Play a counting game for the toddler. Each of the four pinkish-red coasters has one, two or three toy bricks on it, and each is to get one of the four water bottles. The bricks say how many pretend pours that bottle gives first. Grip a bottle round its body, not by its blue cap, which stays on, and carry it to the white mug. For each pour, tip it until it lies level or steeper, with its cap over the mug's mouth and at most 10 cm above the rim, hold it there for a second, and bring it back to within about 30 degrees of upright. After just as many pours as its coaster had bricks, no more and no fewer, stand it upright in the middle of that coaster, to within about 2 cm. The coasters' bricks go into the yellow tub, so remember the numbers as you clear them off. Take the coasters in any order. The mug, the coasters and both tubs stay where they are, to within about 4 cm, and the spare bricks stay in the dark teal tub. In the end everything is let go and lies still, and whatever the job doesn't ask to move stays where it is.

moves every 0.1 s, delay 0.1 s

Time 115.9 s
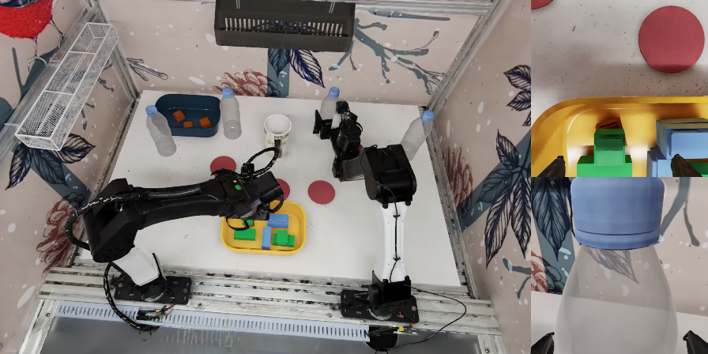C558 R564712446485496599599498515090 L496713351509590542599494490071

R499512504496500500500 L498475533512501491500
R499510503497500500500 L499477538516501490500
R500509503 L498479542519502489500
R500508503 L495482541519501490500
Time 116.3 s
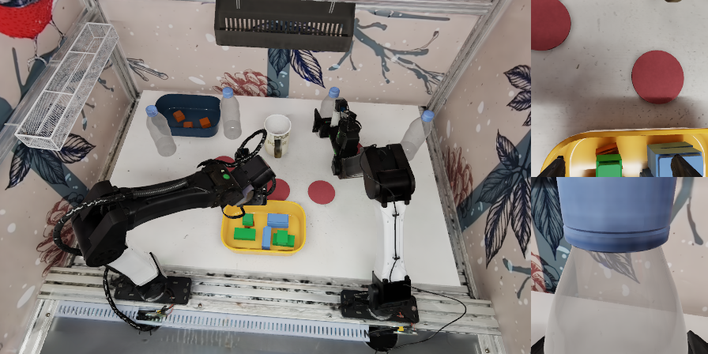C558 R564713447485498599599498515090 L494708361516584551599487490071

R500507502 L493482544521501491500
R499504501 L494481547523502491500
L495482543522502492500
L494479545524501493500
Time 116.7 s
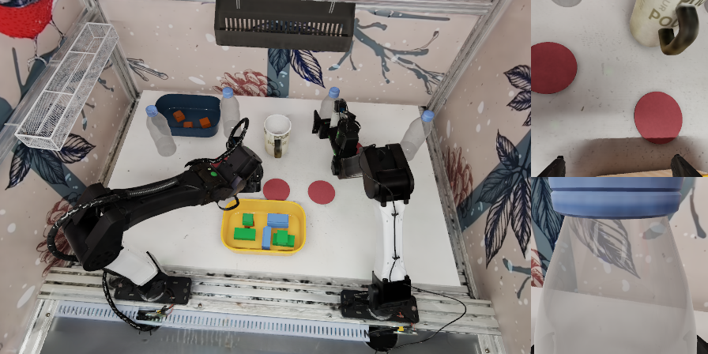C558 R564715447485500599599498515090 L490707373520575563598483489071

L495476547527501493500
L495478541525501494500
L492480543526500495500
L492481546527500497500
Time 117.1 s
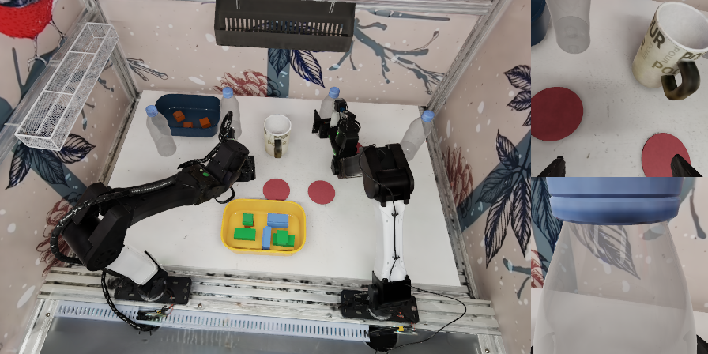C558 R564715447485500599599498515090 L488704384523561576597481486071

L493484539524500497500
L491484540525499499500
L489482541527499500500
L491483533523499499500
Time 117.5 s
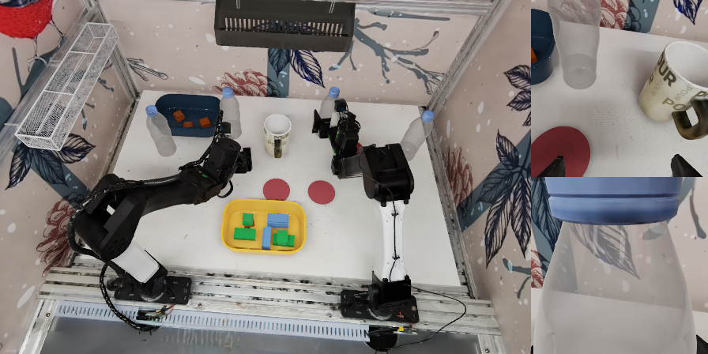C558 R564715447485500599599498515090 L485705396521547586597484484071

L488489533523499501500
L488491534524499502500
L491490527521499502500
L489493527520498503500
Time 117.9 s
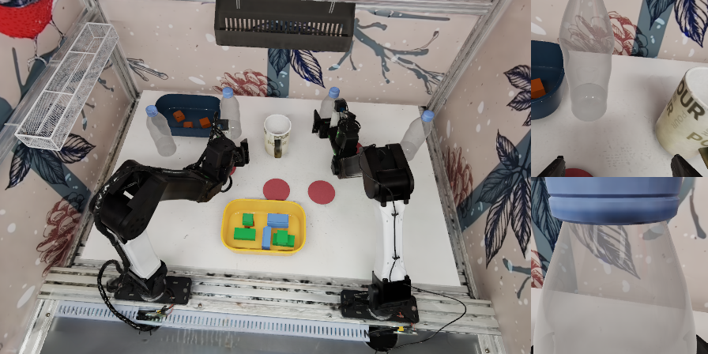C558 R564715447485500599599498515090 L481710407517536592598491485071

L491487526521499503500
L489488529522498503500
L490487527520498502500
L494478525520498501500
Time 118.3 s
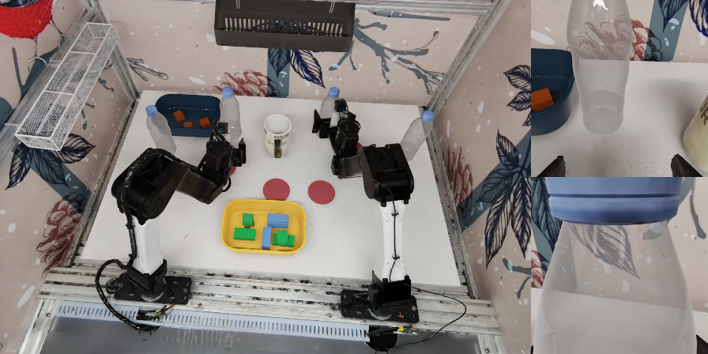C558 R564715447485500599599498515090 L478717413513529595599499487071

L496471522520499500500
L496472518518499499500
L495477515515499499500
L495481512514499499500
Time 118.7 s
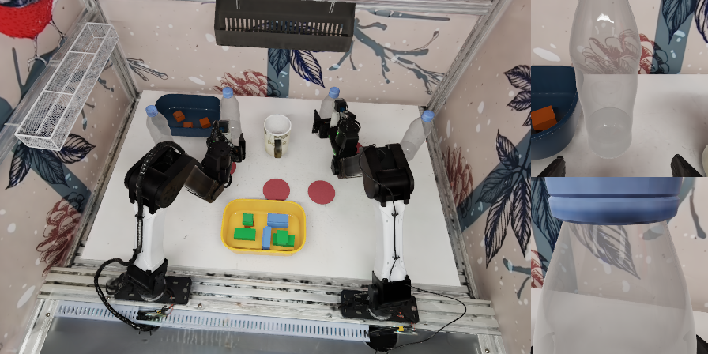C558 R564715447485500599599498515090 L477716419512520597599502488071

L496483512513499500500
L496484511512500500500
L496483511512500500500
L496481508511500499500
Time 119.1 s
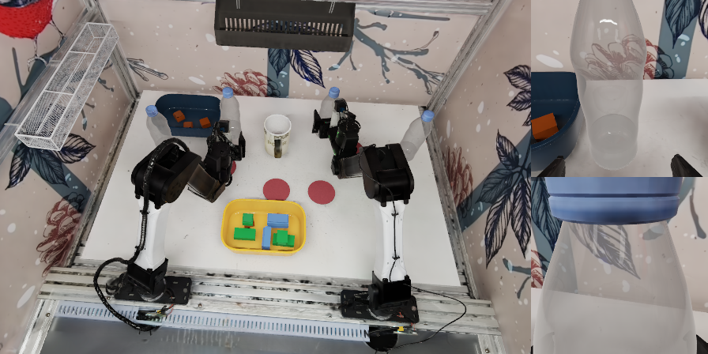C558 R564715447485500599599498515090 L477717421510516598599504489071

L498481505510500498500
L499481503509501498500
L499482503508501498500
L499483503508501498500
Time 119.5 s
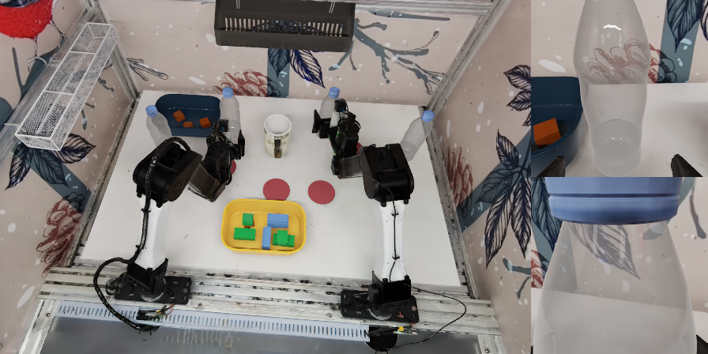C558 R564715447485500599599498515090 L476716422510514599599505490071

L499483503508501498500
L499484502507501498500
L500487502506501498500
L501491501504501498500
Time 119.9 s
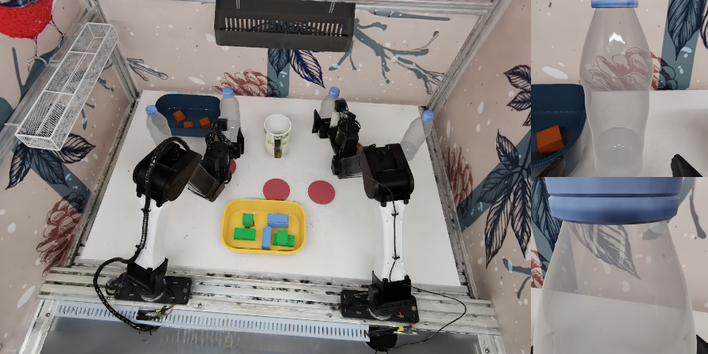C558 R564715447485500599599498515090 L475713423509509599599504490071

L501495500
hold
hold
L501503500
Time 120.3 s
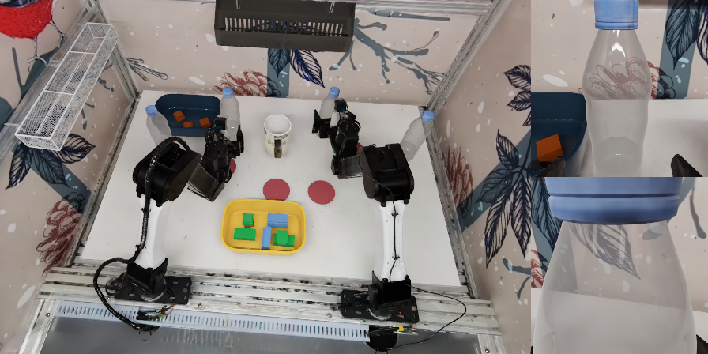C558 R564715447485500599599498515090 L476711423510506599599503490071

L500503500
L500503500
hold
hold
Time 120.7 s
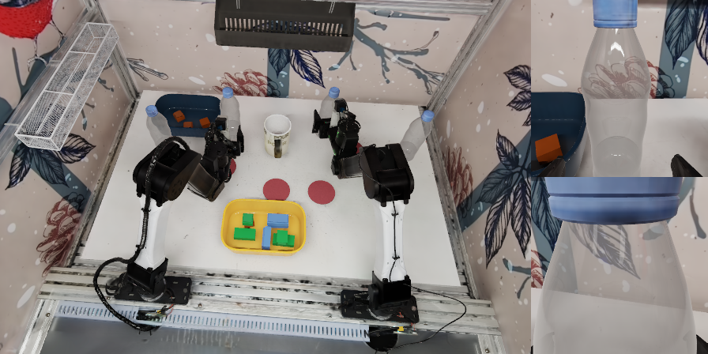C558 R564715447485500599599498515090 L476712423510506599599503490071

R500500500500500500460
R500500500500500500460
R500500500500500500460
R500500500500500500460
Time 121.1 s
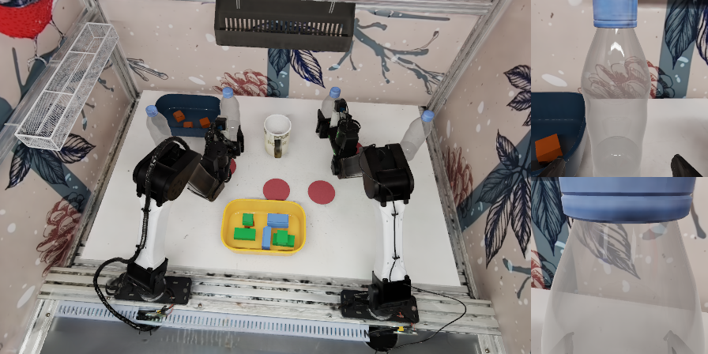C558 R564715447485500599599498515063 L476712423510506599599503490071

R500500500500500500460
R500500500500500500460
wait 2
R500492499497500499490
R500485499494500499490
R497464497497500497490
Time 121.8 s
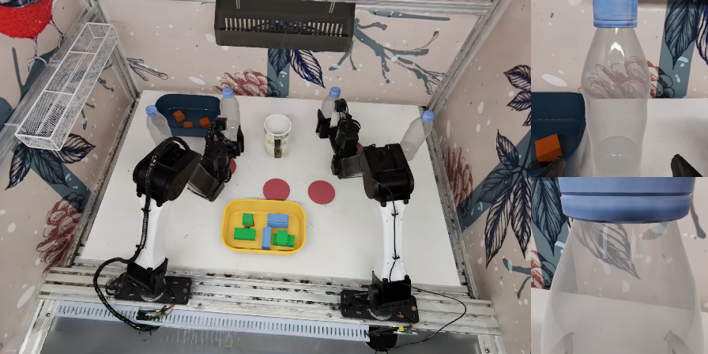C558 R564715447485500599599498515063 L476712423510507599599503490071

R493444494500500496490
R481438488504498493490
R471436482508497490490
R466443478509496488490
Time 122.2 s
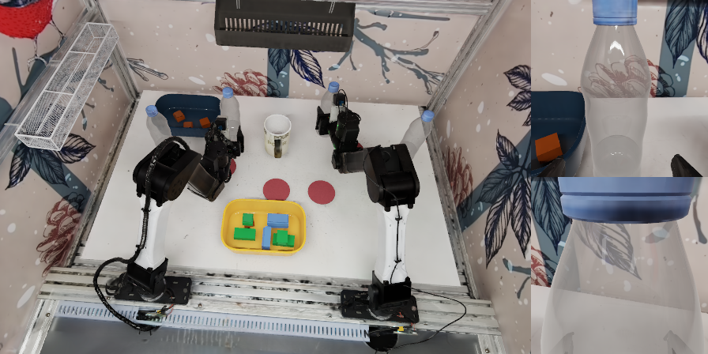C558 R560706445484505599599494516063 L476712423510507599599503490071

R474459480507497489490
R481467483506498490490
R487469485506499491490
R489466486506499492490
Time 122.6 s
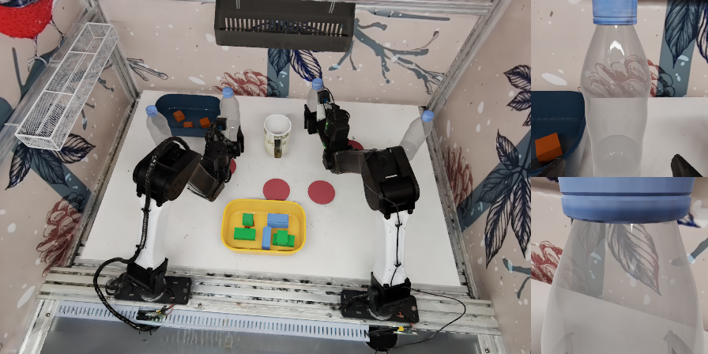C558 R551702441479506598596484522063 L476712423510507599599503490071

R490462486507499493490
R489460487508499495490
R491462488508499496490
R493466489507500497490
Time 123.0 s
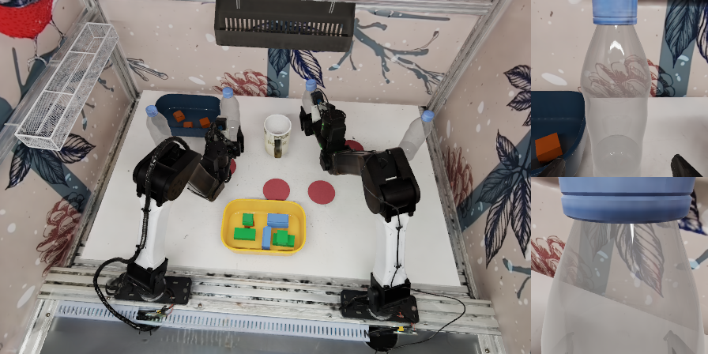C558 R547699439477506597595478524063 L476712423510507599599503490071

R495468490507500497490
R495467490507500497490
R494465490507499497490
R496465491507500498490
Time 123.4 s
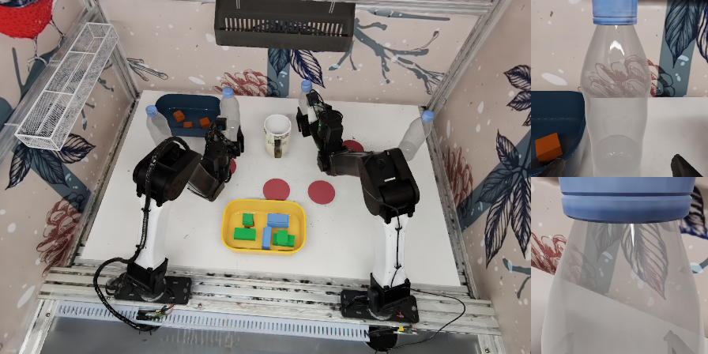C558 R544699438476507597594475525063 L476712423510507599599503490071

R498465492507500499490
R500467493507500500490
R502469493506500500490
R502469494506500501490
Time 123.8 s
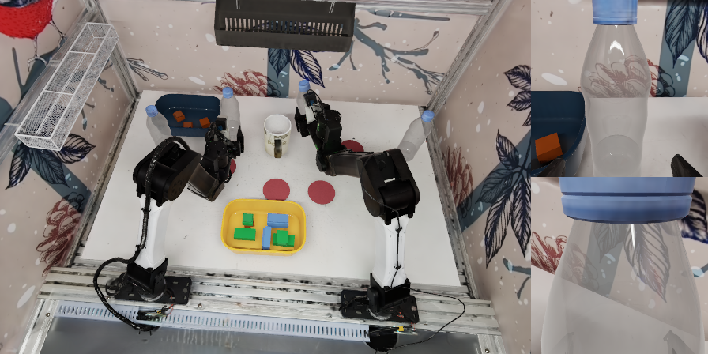C558 R544698438476506597593474525063 L476712423510507599599503490071

R502468494507500501490
R501469495507500501490
R501477497505500501490
R500488498503500501490
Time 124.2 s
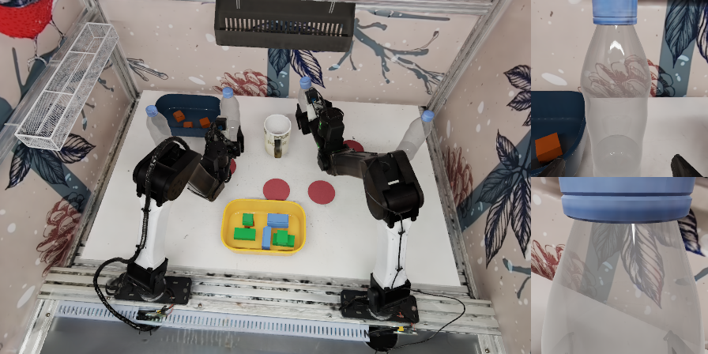C558 R544691436476502597593473524063 L476712423510507599599503490071

R499498500
R499502500
hold
hold
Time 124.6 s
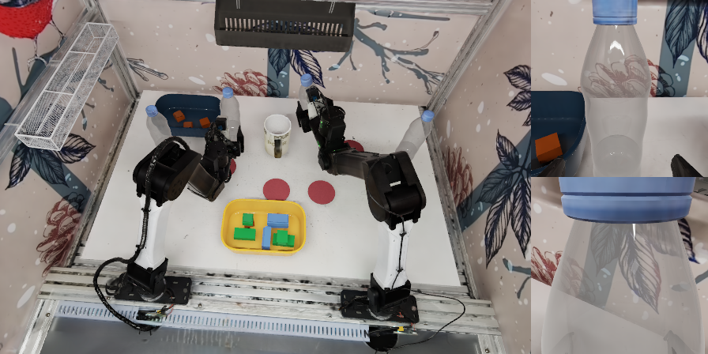C558 R544690436476501597593473524063 L476712423510507599599503490071

hold
R500502501
R500503501
R500503501
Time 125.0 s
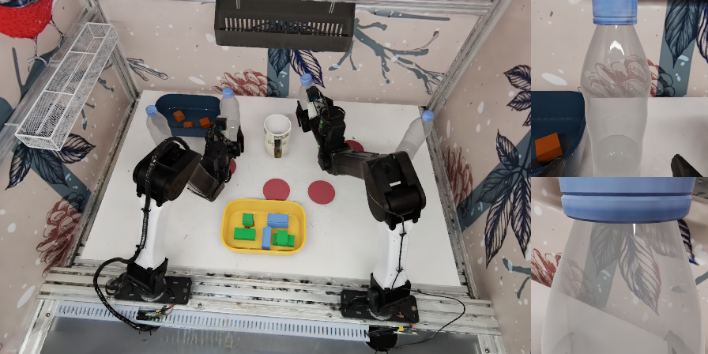C558 R544689436476500597593473523063 L476712423510507599599503490071

R500503501
R500504501
R500504501
R500503501
R500503501
R500503501
R500503501
R500503500
R500503500
R500503500502500489490
R500503500505500478490
R500503500511499459490
R500503500515498444490
